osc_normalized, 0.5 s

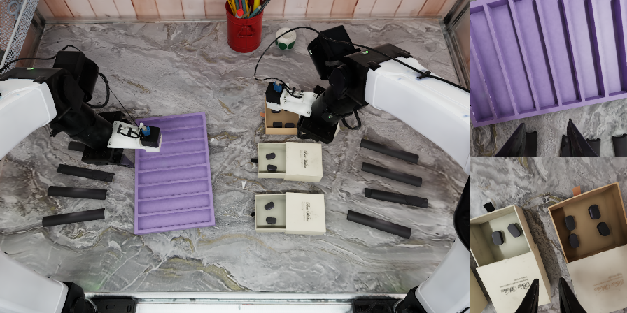R 361 -129 75, 10 25 -96, 93 -37 0, 22. L 310 235 69, 0 -31 -95, -99 10 -3, 43. Camera 29 8 693, 40 1 -92, 0 -100 -1

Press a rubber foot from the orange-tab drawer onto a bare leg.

[0.259, 0.023, -0.032, -0.183, 0.018, 0.304, 0.53, 0.140, 0.311, -0.008, 0.215, -0.028, -0.021, 0.06]
